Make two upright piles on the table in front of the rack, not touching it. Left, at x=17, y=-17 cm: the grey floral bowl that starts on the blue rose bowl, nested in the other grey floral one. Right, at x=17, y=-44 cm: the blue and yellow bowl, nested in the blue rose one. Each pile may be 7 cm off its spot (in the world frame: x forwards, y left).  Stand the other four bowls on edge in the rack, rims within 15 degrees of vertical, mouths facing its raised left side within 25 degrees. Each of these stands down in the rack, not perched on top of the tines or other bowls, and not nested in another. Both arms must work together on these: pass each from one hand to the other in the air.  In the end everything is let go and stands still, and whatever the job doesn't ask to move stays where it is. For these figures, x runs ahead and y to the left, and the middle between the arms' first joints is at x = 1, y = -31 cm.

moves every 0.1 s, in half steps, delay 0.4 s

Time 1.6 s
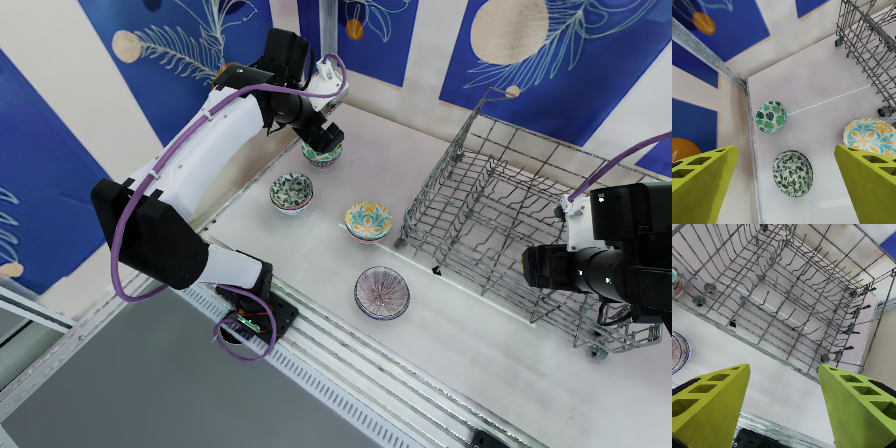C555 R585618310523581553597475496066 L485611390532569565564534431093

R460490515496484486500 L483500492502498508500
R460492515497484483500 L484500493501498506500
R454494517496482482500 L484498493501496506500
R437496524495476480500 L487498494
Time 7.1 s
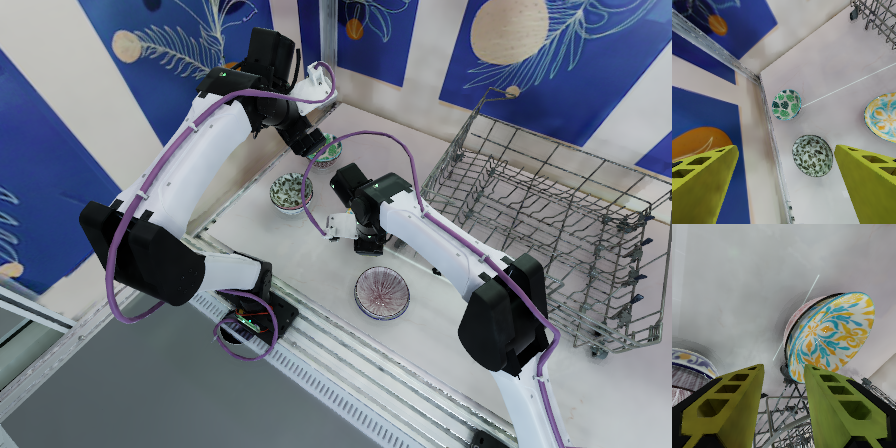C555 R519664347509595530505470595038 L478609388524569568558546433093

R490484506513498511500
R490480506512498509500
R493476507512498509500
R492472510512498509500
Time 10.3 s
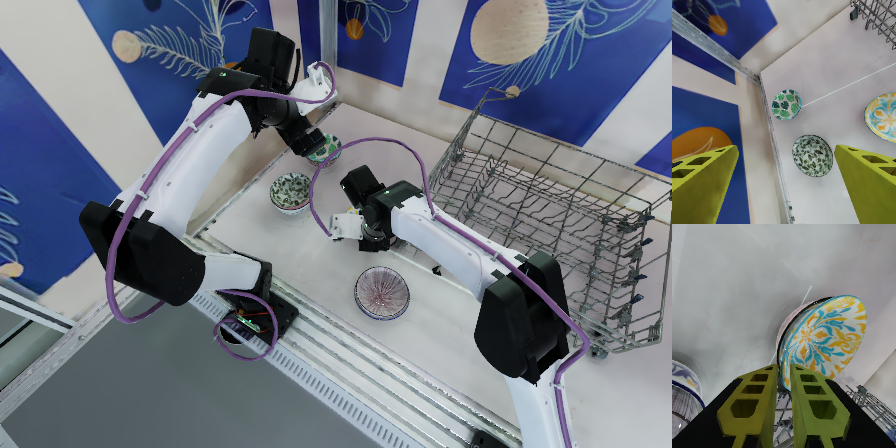C555 R517664350501593537504463593004 L478609388524569568558546433093

R502504499
R502504499
R502504499
R502504499
R502504499
R502504499
R502504499
R502504499
R501504497
R501504497
R502504496
R503502498
R502502496
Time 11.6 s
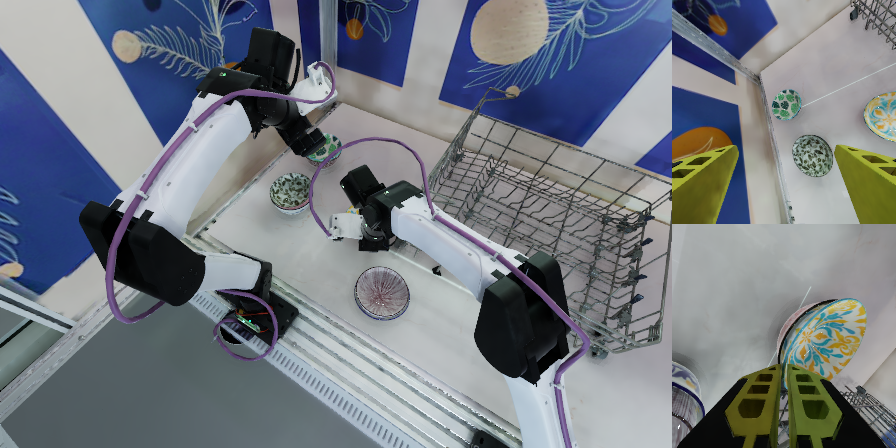C555 R517664351501593538504462593004 L478609388524569568558546433093

R503494498496500498496
R506486499
R508478498493500497496
R505468497492500495496
R506458494492500495496
R506458491492500495496
R505456485491500494497
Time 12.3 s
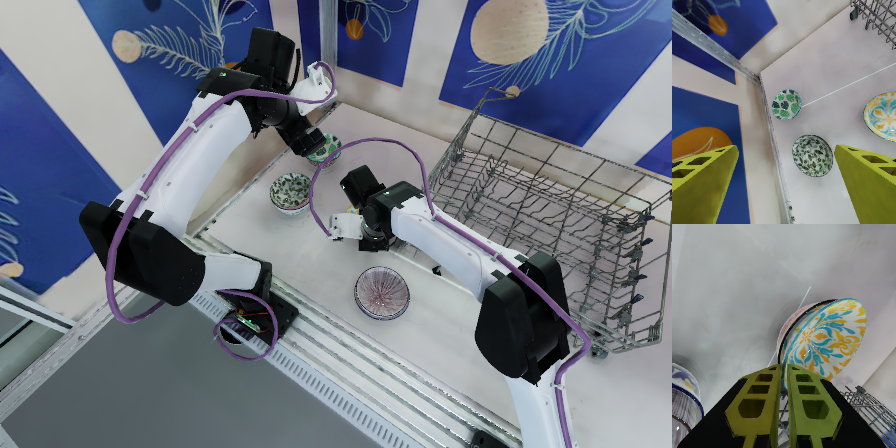C555 R517664350501593537504463593004 L478609388524569568558546433093

R504450483491500494497
R487438498498500501497 L512498481503512498500
R474430511505498509497 L522498463507524496500
R469440514509498511497 L527496456511530495500
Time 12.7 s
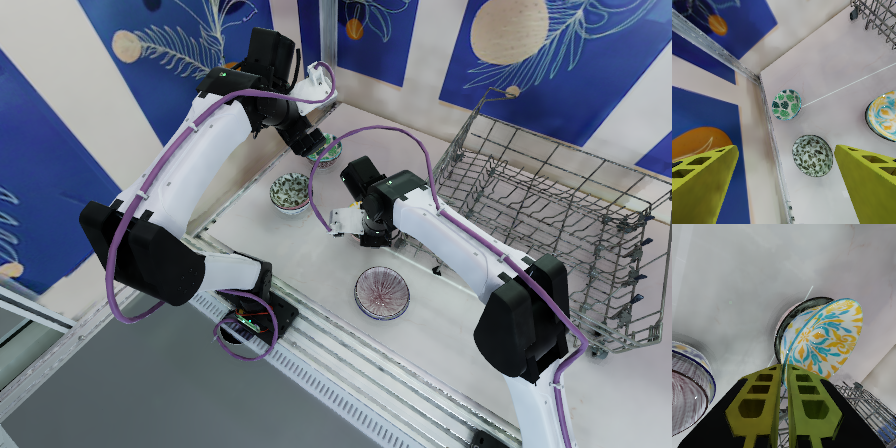C555 R518657349502594534503466594004 L478609388524569568558546433093

R462450484507490515497 L535486446515536493500
R457458453503482517497 L540480443516540492500
R455452438504478518497 L543484443514540492500
R457416433511476526497 L543488441514542492500
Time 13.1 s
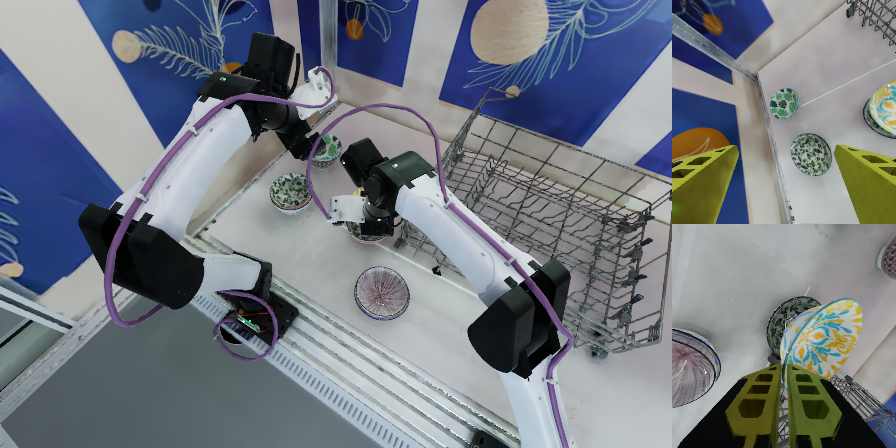C555 R516646351499593538504462593004 L478611385527569567555546430093

R459388441521474534497 L542490439514544492500
R466386441522472536497 L541490437514544492500
R484398439518474533497 L540488438514546492500
R495412442517474532497 L540490438514546492500
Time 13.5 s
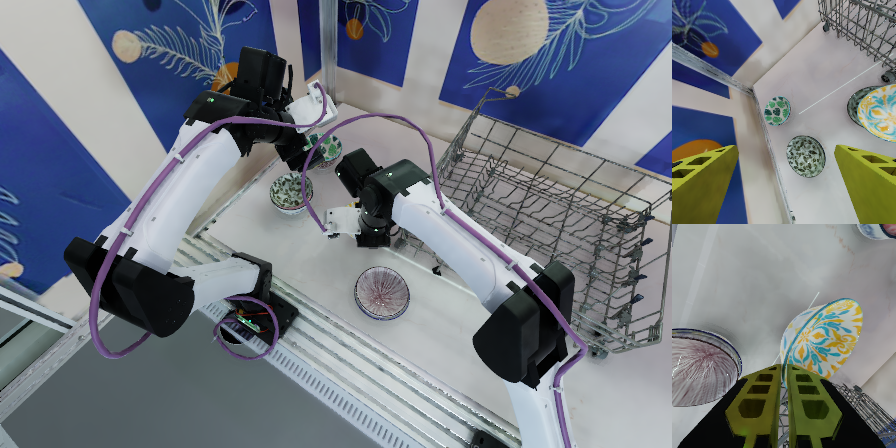C555 R513650340496596529497471596004 L482610377538564567545550426093

R506424440513476529497 L537492438514546492500
R513426441514474531497 L534492437514544492500
R516422441516472534497 L531490439514544492500
R519422444516470537497 L528492438514542492500
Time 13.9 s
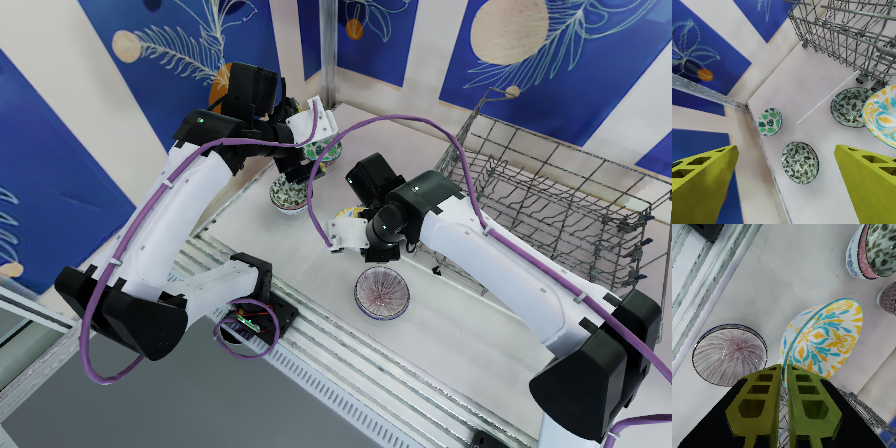C555 R514640327482594530491468594004 L485610370551560562533553422093

R509428469517476532497 L522494451507534493500
R507430470517474532497 L523498449507534493500
R506434461515472533497 L522498444507536493500
R518436442514470534497 L524504436506540494500
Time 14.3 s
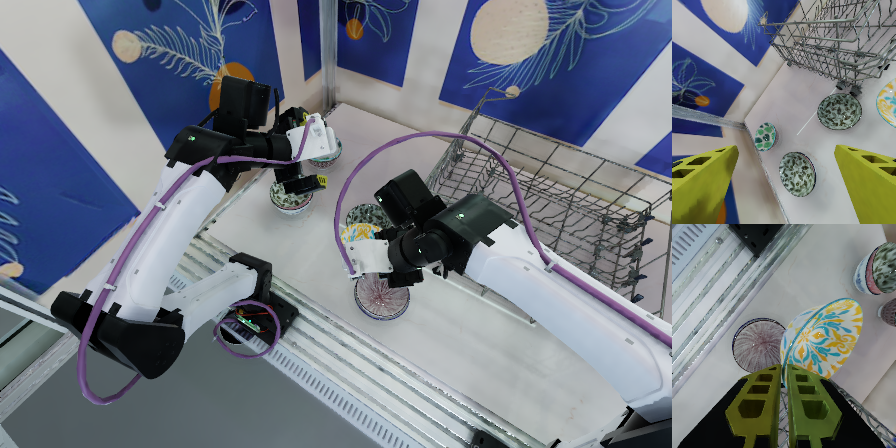C555 R520636314470592526484468593004 L488610363563554556521558421093

R510436459514474531497 L519502446504534495500
R509430457515472533497 L519504444502534496500
R514434449513468532497 L518508437502538496500
R525442438510466531497 L520510429503540493500
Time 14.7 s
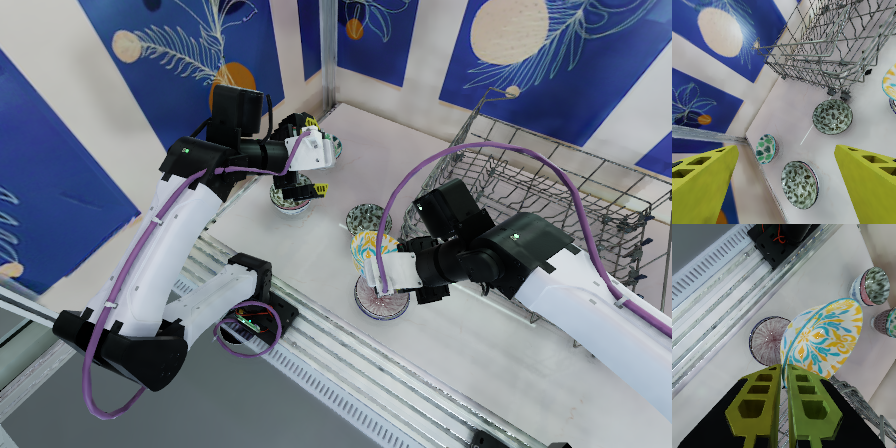C555 R525633306459588524479466592004 L491609357571549550512563423093

R535434434509462537497 L520510422503546493500
R541430433508454540497 L523508415505550492500
R528440446506458536497 L521506426503544493500
R505454459504466526497 L522508421503548493500
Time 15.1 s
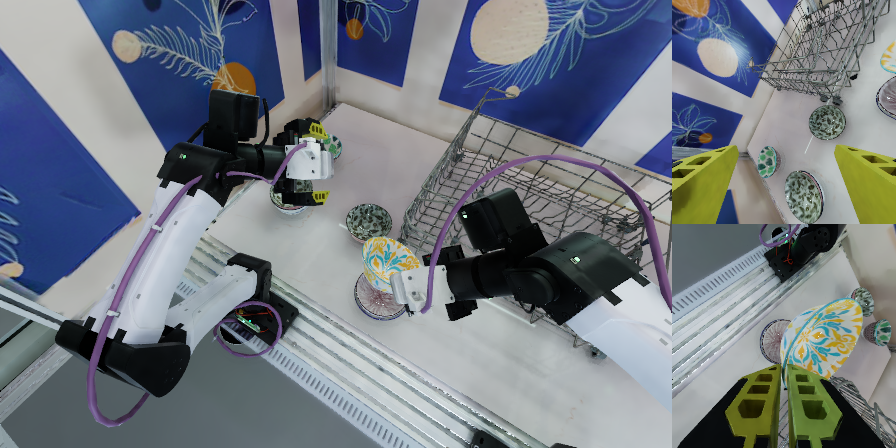C555 R531628300448582523475460588004 L492608353578546543502567426093

R487460471505474520497 L522506416505552492500
R479462478506482517497 L525508410506556491500
R482462485505486516497 L527508406506560491500
R481464488504490514497 L529508405506562491500
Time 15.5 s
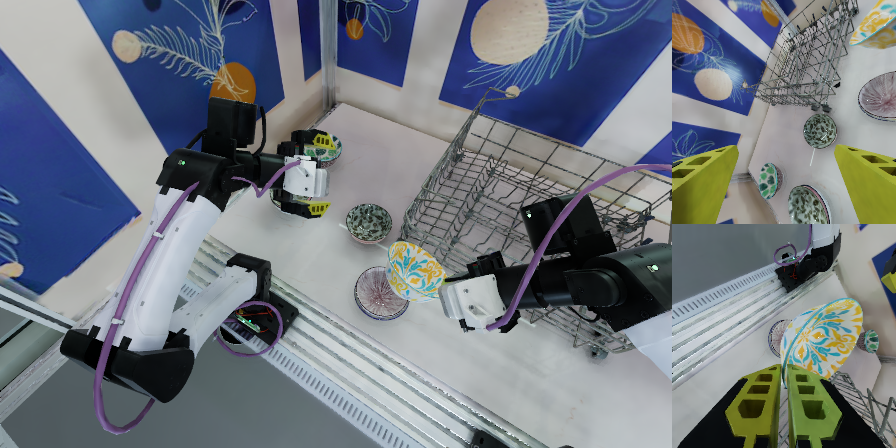C555 R540623295437576517471456585004 L495609346585542530489571431093

R482464490504490514497 L529504402509564492500
R482464490504492514497 L527504406509560492500
R485464491504492514497 L526506409509558492500
R486466492503492512497 L522506414506552491500
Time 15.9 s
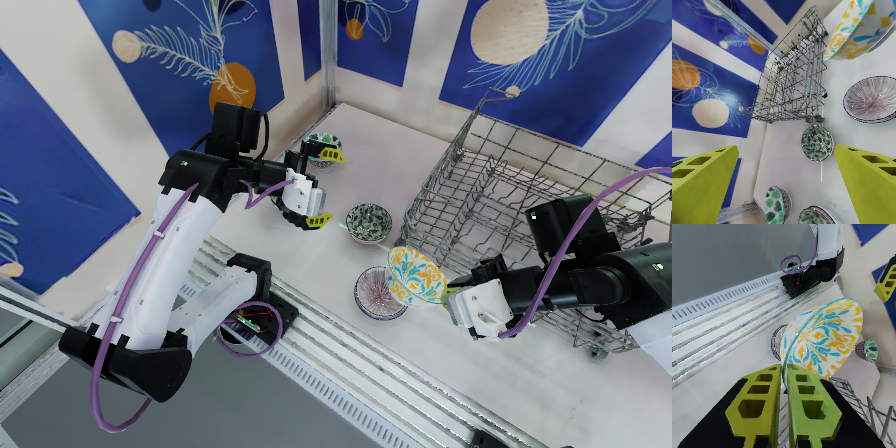C555 R539623294435575515467455583004 L499609337591539513475577442093

R490470495504494510497 L517502421506546491500
R491478496504496507497 L512498432505540492500
R496492498 L506494452503526493500
L504496460501522494500
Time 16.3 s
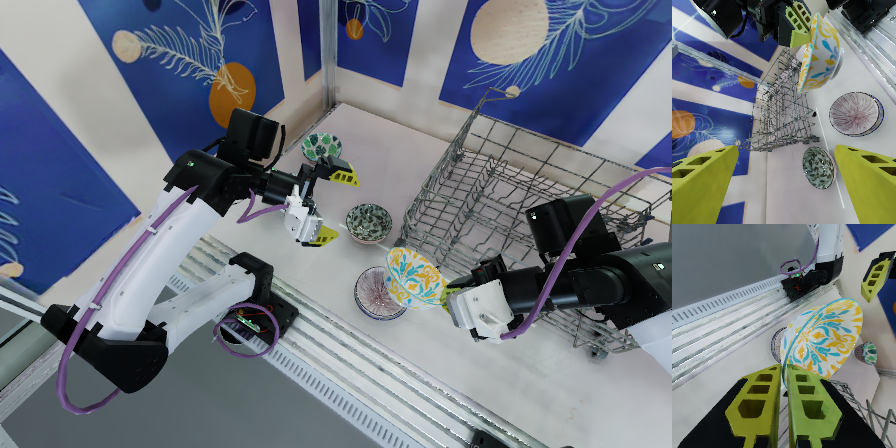C555 R538621293432573513467454582004 L503611326592538489461581457093

L503500463500520496500
L502502461499520498500
L500502462499518498500
L499502468497516499500
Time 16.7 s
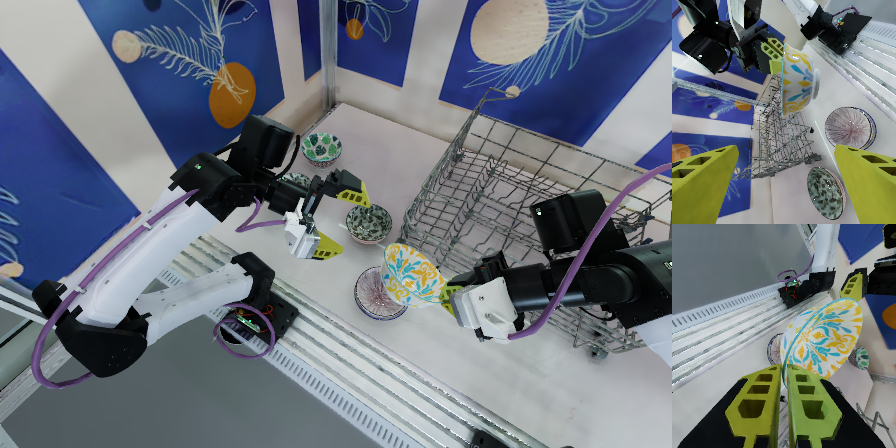C555 R537619293430570513467452581004 L506610319590536477458584466093

L498504471498516501500
L498504471498514501500
L498506473498514501500
L497506480497510502500
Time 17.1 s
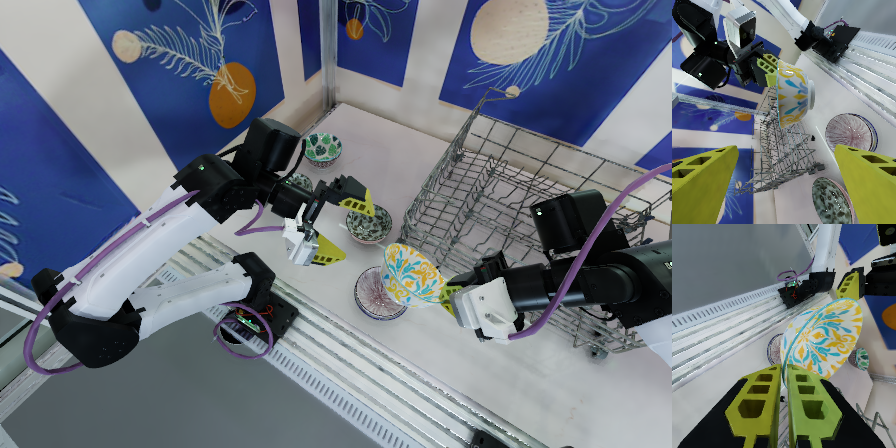C555 R537618292430570513467451581004 L507610315589535469456585472093

L497506488495504503500
L498506489495504503500
L498506489495504503500
L496508490495504503500
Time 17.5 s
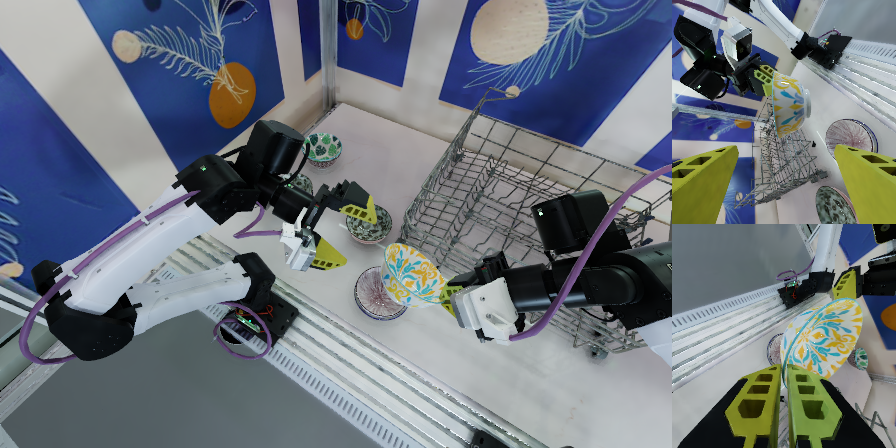C555 R537618292430570513467451581004 L507610312587534465456586475093

L496506490495502503500
L496506493495502503500
L496502493
L497502495
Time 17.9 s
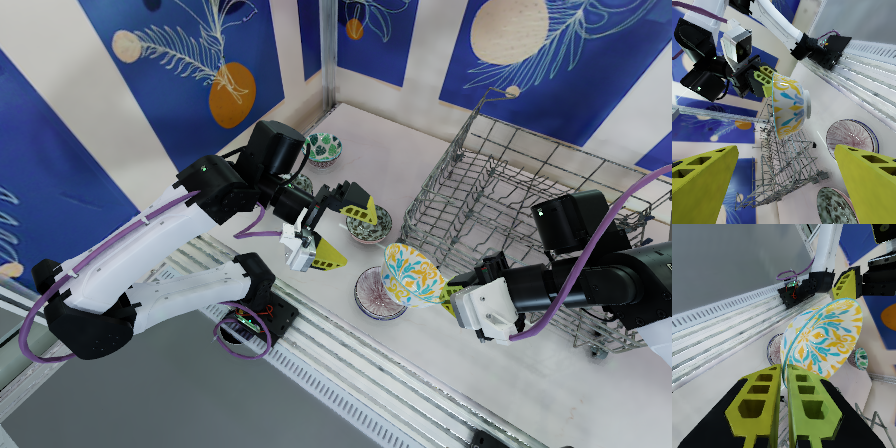C555 R537618292430570513467451581004 L507610312587534464456586475093

L497502495
L497502495
L498502497
L496502498
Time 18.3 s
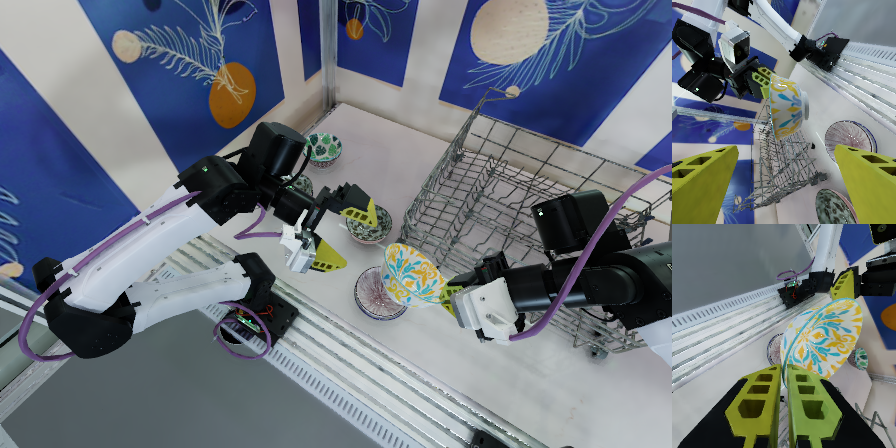C555 R537618292430570513467451581004 L507611311586535464455586475093

L496502498
hold
hold
hold
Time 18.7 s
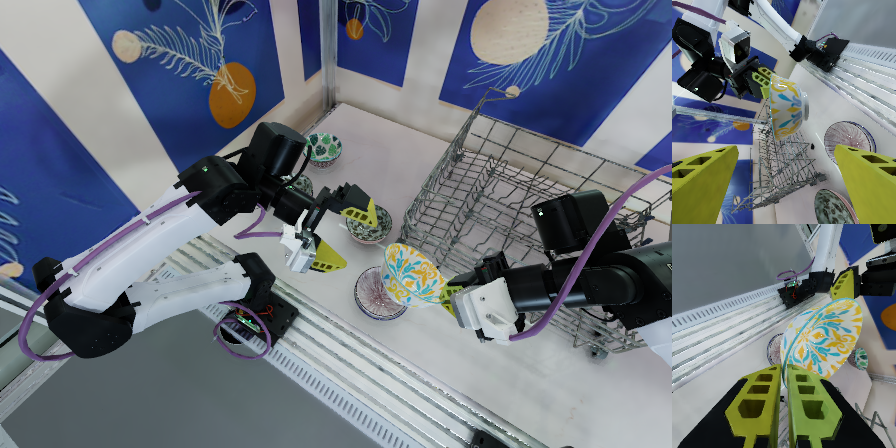C555 R537618292430570513467451581004 L507611311586535463455585474093

hold
L501496497
L527500495499494494500
L554504493494486490500
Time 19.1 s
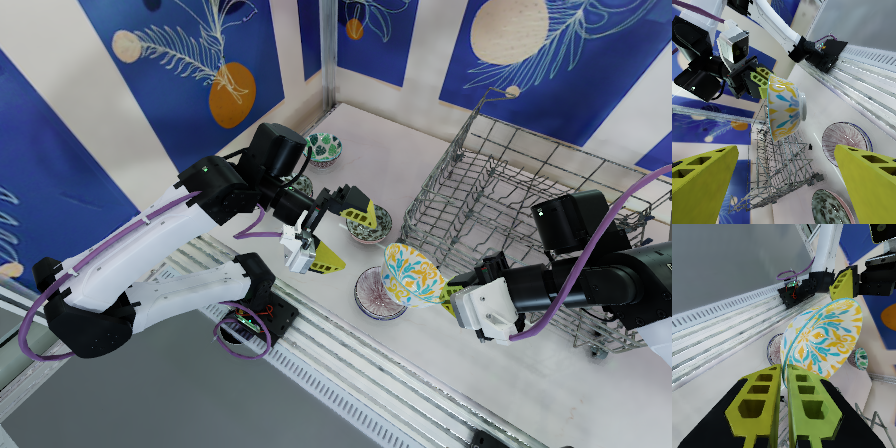C555 R537618292430570513467451581004 L506611311586535463454585473093

L567508494496482486500
L572496514500472484500
L571482527504468479500
L568476526507468477500
L569482514506476480500
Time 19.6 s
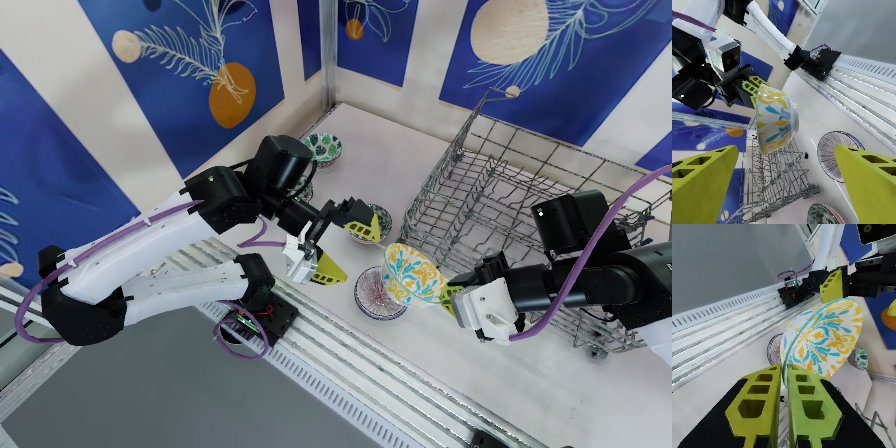C555 R537618292430570513467451581004 L509617304583535456450582473093

L572488507504480483500
L564488512503482486500
L558486514502482487500
L551480514502484485500
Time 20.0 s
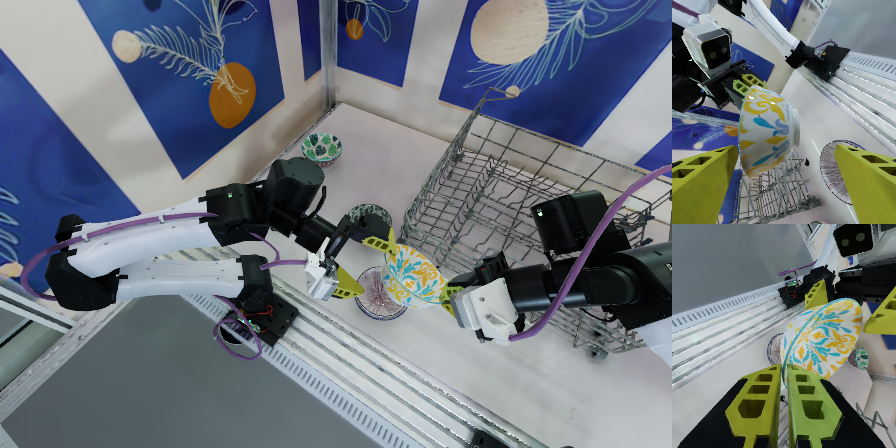C555 R537618292430570513467451581004 L516619302586532460455584471093

L546480507503488486500
L544484506502488487500
L539482509502488487500
L535478511502488487500
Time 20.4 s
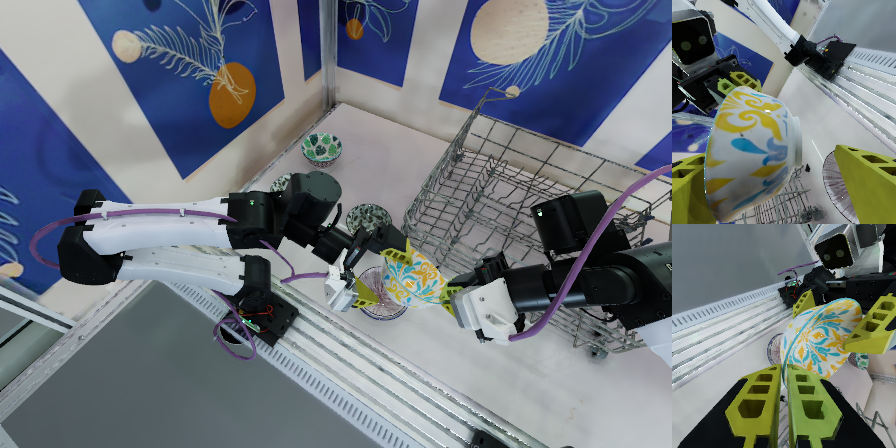C555 R537618292430570513467451581004 L522622300586534461453583470093

L533478512502488487491
L534480510502490487491
L531478509502490487495
L528478511502490487500
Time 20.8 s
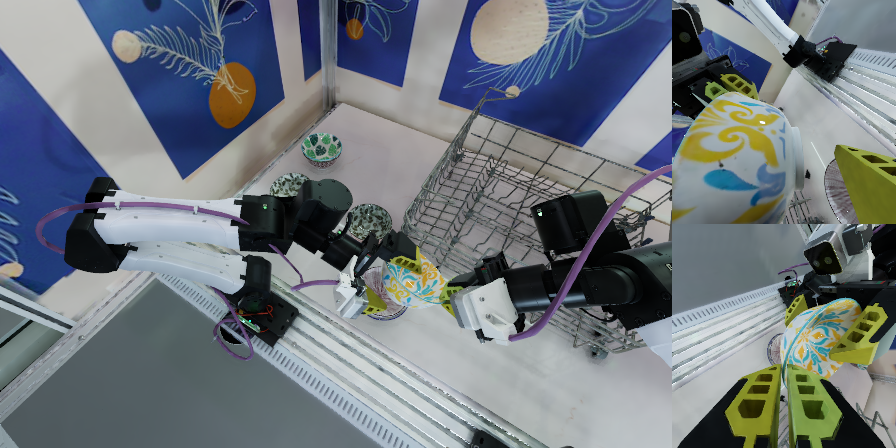C555 R537618292430570513467451581004 L525624298585535460452583470093

R497496499 L527478509502490487500
R496496500 L524478509502490487492
R496494500 L522478510502490487492
R497494502 L520478509503492489460
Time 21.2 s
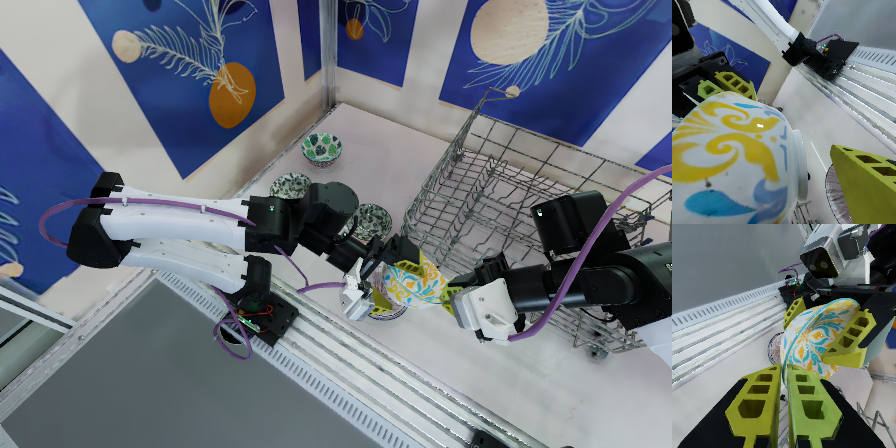C555 R538619292431571513466452581004 L527625298585536460451582470084

R497494502 L520482509501492490460
R497492502 L517484508502492492472
R498492504 L514486508503494493483
R496492505 L513486506502496492483
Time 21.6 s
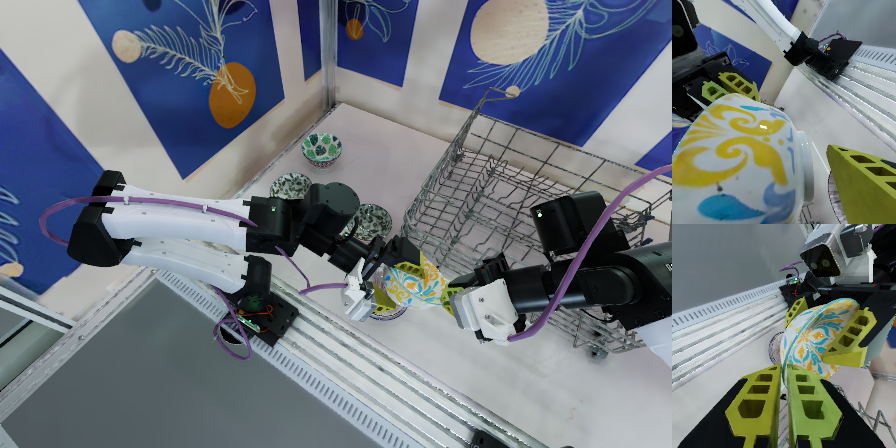C555 R538619292431571513466452581004 L528624298586534461453583470060

R496492505 L511486507502496492483
R493492504 L510486505502496492490
R493492504 L509486506503496493490
R494492506 L509486506503496493490
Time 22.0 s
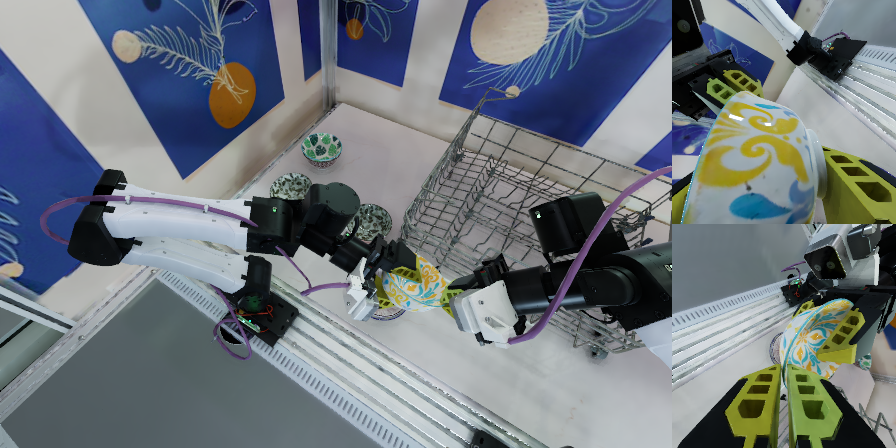C555 R538620292431572513465452581004 L529624298586534461454583469049

R494492506 L509486506503496493490
R494492506 L509486506503496493490
R493492507 L509486506503496493490
R493492507 L507486507503496493490
R493492507 L507486507503496493490
R493492507 L507486507503496493490
R494492506 L507486507503496493490
